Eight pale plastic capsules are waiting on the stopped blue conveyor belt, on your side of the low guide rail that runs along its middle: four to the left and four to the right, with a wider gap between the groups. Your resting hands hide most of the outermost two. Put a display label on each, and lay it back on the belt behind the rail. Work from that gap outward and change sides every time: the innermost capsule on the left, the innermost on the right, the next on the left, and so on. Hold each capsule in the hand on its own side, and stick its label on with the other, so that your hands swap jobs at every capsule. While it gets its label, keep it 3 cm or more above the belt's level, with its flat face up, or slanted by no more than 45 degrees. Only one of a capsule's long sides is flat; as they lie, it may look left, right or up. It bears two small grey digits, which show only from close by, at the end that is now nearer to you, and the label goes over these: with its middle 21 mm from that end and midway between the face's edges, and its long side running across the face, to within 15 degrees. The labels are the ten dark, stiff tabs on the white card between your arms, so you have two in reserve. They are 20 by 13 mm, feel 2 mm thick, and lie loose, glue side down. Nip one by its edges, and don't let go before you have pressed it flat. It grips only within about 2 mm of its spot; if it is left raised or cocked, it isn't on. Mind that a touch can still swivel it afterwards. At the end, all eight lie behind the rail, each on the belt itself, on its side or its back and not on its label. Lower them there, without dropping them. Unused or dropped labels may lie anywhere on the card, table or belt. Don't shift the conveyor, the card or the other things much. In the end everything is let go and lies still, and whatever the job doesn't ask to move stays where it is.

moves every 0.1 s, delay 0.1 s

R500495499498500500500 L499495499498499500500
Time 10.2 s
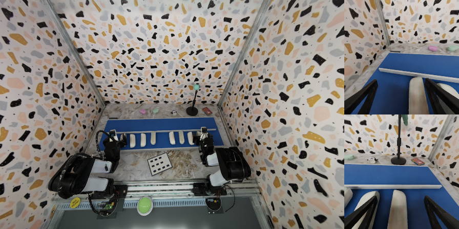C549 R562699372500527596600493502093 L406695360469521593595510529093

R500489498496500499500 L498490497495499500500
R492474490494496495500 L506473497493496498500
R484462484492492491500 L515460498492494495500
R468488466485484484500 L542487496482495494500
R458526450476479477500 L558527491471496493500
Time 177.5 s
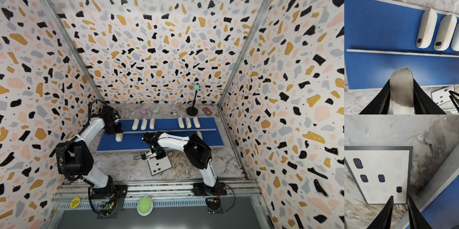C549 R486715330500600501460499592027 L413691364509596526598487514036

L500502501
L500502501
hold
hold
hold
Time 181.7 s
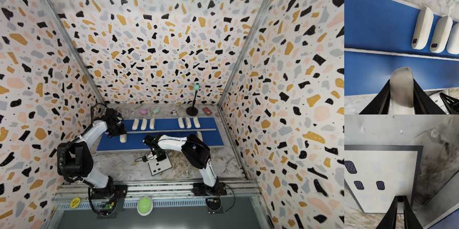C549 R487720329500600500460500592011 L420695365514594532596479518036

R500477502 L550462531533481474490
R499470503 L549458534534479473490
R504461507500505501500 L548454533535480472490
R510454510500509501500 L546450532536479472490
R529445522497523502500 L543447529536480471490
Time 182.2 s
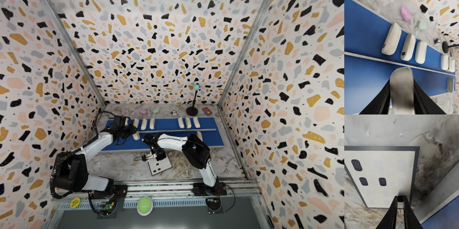C549 R487716329502600498462502592011 L443691370528572563581447525036

R546435534494537503500 L542443526537480471490
R553426545494550506500 L539442522536481470490
R551423547494558508500 L538442518536481469490
R531434532492562508500 L537447515534482469490
R514447517490564508500 L536455512531482470490
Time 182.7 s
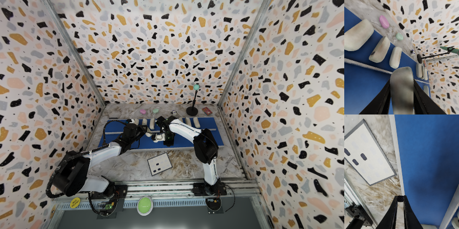C549 R503700348496600492514508599011 L460686372532545584563424516036

R502459506487565507500 L537468507526485473490
R496467502486566507500 L538475504523487476490
R496471505485566507500 L534481503518490480490
R497473512486566506500 L531486502515493484490
R496473515487565507500 L521481505512494486490
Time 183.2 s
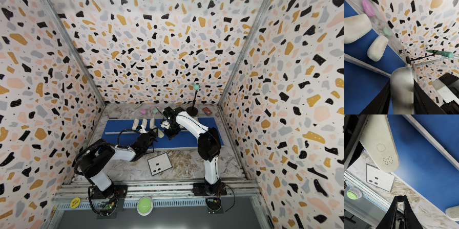C549 R504691353483598488578521559011 L478691371531526592550414507036

R494472516488564507500 L517476507511495488490
R494471516490561508500 L510469509511495488490
R494469519492559508500 L506467508510496489490
R495469518494553508500 L503470507509496490490
R497469516496548507500 L503472506508496491490
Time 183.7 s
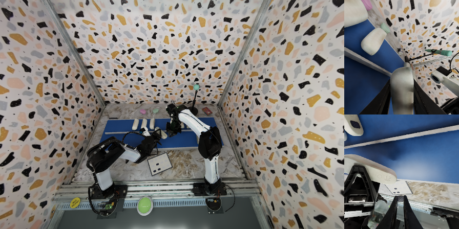C549 R503688357473596488596525487011 L483693371530521593547412505036

R490470517499537507500 L503473506507497491490
R483470518502528507500 L503474506507497492490
R482471517505518507500 L503477505506498493490
R483475515505511506500 L502483503505498495490
R488482509504505504500 L501490501503499497490
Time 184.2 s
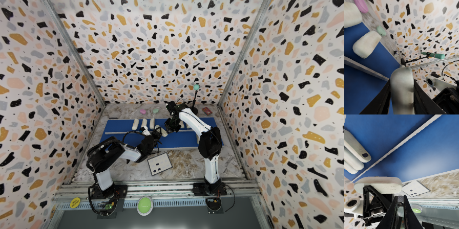C549 R499685362468595495583526450011 L484688373529515595542409502036

R493484507504503503500 L500495500
R496483506504502503500 L500498500
R497481506505501504500
R497481506505501504500
R498481505505501504500
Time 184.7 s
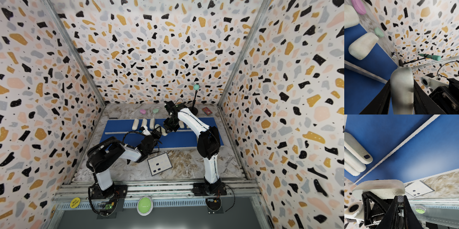C549 R498686363467594495581525447011 L484687373528512595540408500036

R498482505505500503500
R499485503504500503500
R499488501503500502500
R501492499
R501492498
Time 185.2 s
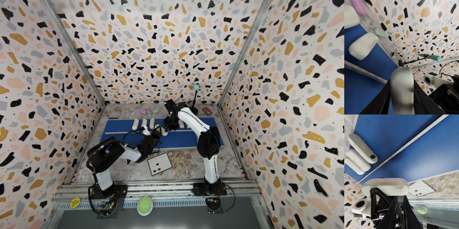C549 R497683364466594498580528447011 L484687373528512595540408500036

R501493499
R500496499
hold
R500502500
R501502500
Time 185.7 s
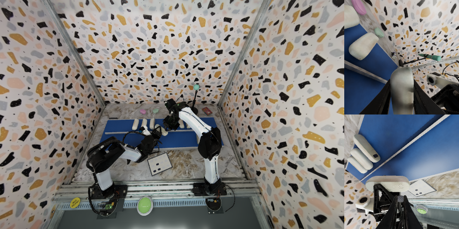C549 R497681364464593500580530448011 L484687373528512595540408500036

R500502500
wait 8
R501502501
R502504502
R502505503
R501506503
R501507503
R501509504
R500510503
R500511503
R500511503
R500512502
R501512502
R501513501
R501513501
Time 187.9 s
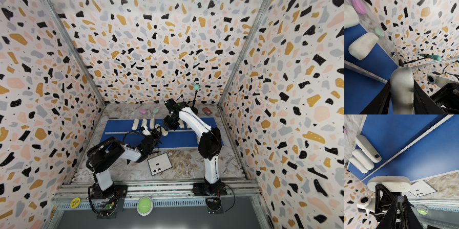C549 R496681364464593501580531448011 L484687373528513595540408500036

R501514501
R500511501
R500509502
R500507502
R500507501
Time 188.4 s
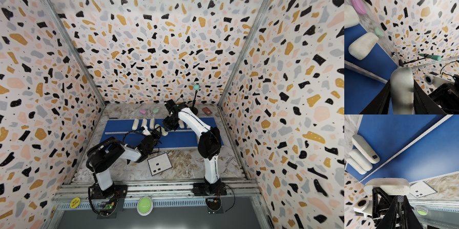C549 R496683364464593500580531448011 L484687373528513595540408500036

R500508500
R499509500
R498510500
R497511500
R497513500
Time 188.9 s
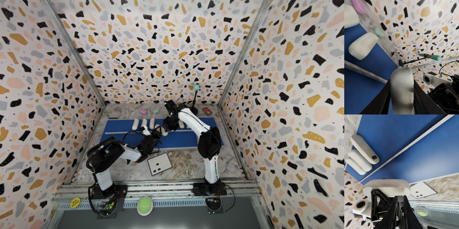C549 R496684365464593500580531448011 L484687373528513595540408500036

R496513500
R496513501
R496513501
R497511501
R498510501 L500498501
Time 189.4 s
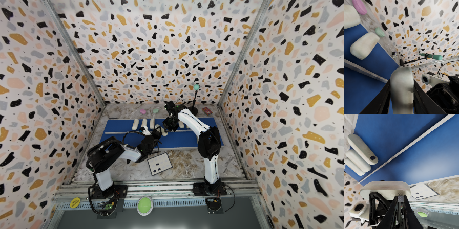C549 R496686365464593499580531448011 L484687373528514595541409501036

R498508503 L500497501
R499507502 L500497501
R499507501 L501497500
R499507501 L501497500
R499506501 L501497500
R499506502 L500497500
R500503502 L500498501
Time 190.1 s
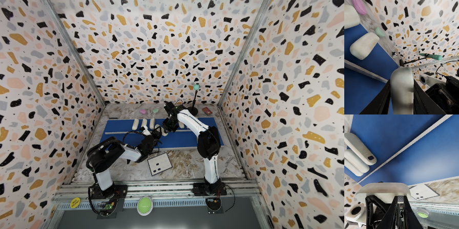C549 R495688364464593499580530448011 L484687373528514595541409501036

R500502502 L501497500
R500502502 L501497500
R501502502 L501497500
R501502501 L501497500
R500502501 L501497500
R501501501 L501498500
R501501501 L501497500
L501497500
L501497500
L501497500
L501497500
R500501501500500500511 L501497500
R500501501500500500511 L501497500
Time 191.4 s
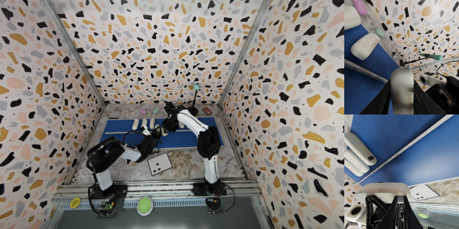C549 R495688364464593499580530448013 L483688373528514595542409501036

R500501501500500500508 L501497500
L503498499
L503498499
L503498499
R503491500500500500512 L503498499
R506482500500500500512 L503498499
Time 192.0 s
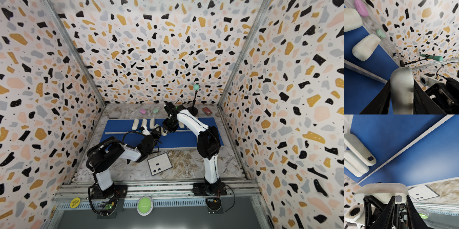C549 R495689364465594499580530448024 L483687373526514595542409502036

R508473500501499501507 L504498499
R508465500 L504499498
R507471498 L502504498
R506479495 L498510500497500504490
R505485492 L493514502496498505490
